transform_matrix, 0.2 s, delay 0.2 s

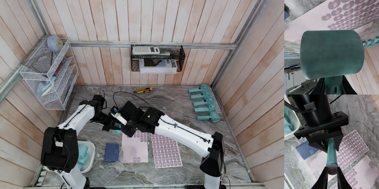R 271 103 224, 39 39 -84, 83 -54 14, 19. L 302 134 147, -8 -77 -64, 91 -31 27, 23. Camera -93 48 896, 64 -3 -76, -2 -100 3
right matrix: 0.400 0.829 0.391 0.271 0.746 -0.542 0.386 0.103 0.532 0.138 -0.836 0.224; gripper: 0.019
left matrix: 0.405 0.911 -0.077 0.302 0.561 -0.314 -0.766 0.134 -0.722 0.267 -0.639 0.147; gripper: 0.023

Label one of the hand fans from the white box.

right matrix: 0.403 0.830 0.387 0.271 0.751 -0.541 0.379 0.104 0.524 0.138 -0.841 0.220; gripper: 0.016
left matrix: 0.407 0.910 -0.075 0.302 0.569 -0.317 -0.759 0.135 -0.715 0.266 -0.646 0.146; gripper: 0.000
